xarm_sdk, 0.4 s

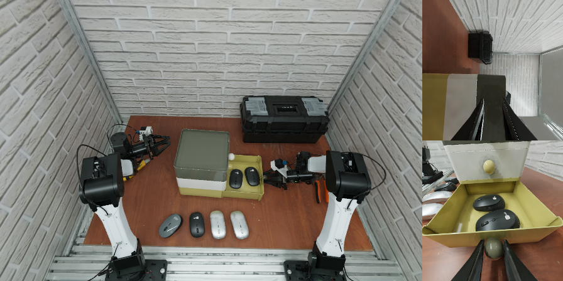R 362 -190 37, 11 93 -35, 99 -12 -2, 29. L 447 243 185, 42 -91 -1, 3 1 100, 30. Camera -122 59 880, 64 0 -77, 1 -100 1
right.set_servo_cartesian([362.1, -189.7, 37.3, -177.3, -69.5, 80.4])
right.set_gripper_position(267)
left.set_servo_cartesian([447.4, 242.6, 184.7, 90.4, 1.8, 25.0])
left.set_gripper_position(280)

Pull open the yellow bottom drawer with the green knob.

right.set_servo_cartesian([360.5, -202.0, 38.3, -177.2, -69.5, 80.3])
right.set_gripper_position(92)
left.set_servo_cartesian([447.3, 242.5, 184.8, 90.4, 1.8, 25.0])
left.set_gripper_position(277)
